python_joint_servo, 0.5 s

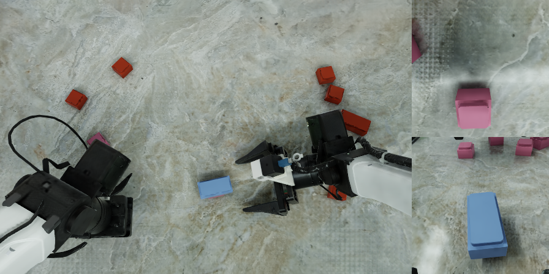R joints 14 111 46 -8 -67 -69, 268 -81 38, -10 92 -38, 99 9 -6, 91. L joints -30 86 53 -55 0 -30, 209 180 61, 0 -1 -100, -2 -100 1, 65. Camera 152 2 742, 29 -1 -96, -4 -100 0
right.servo_j([0.244, 1.945, 0.804, -0.131, -1.162, -1.196])
right.gripper.move(0.091)
left.servo_j([-0.525, 1.505, 0.924, -0.967, -0.005, -0.525])
left.gripper.move(0.065)

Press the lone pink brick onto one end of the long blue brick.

right.servo_j([0.252, 1.926, 0.815, -0.101, -1.197, -1.187])
right.gripper.move(0.092)
left.servo_j([-0.526, 1.514, 0.932, -0.990, -0.007, -0.523])
left.gripper.move(0.064)
